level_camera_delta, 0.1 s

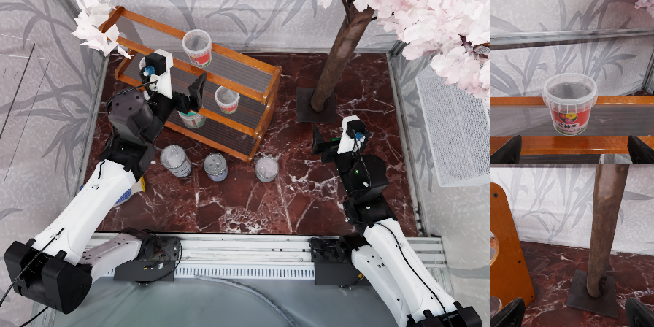R 231 630 298, -18 15 97, 98 -1 19, 92. L -146 521 391, 42 7 91, 91 0 -42, 93. Camera 855, 0 96 29, 100 0 0

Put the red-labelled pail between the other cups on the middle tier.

R500501500500500500501 L501500508501500500501
